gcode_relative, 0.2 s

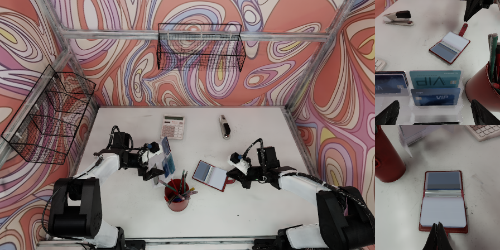R 269 -133 85, 26 75 -61, 92 -39 -10, 0. L 304 161 128, 22 -82 -54, -97 -25 0, 90. Camera -115 59 891, 63 -2 -77, -1 -100 1

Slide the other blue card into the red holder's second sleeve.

T1 G91 G1 X-2.6 Y-9.4 Z-2.0 A-1.2 B-0.8 C-0.6 S0.0
T2 G91 G1 X0.0 Y0.0 Z0.0 A0.0 B0.0 C0.0 S89.3
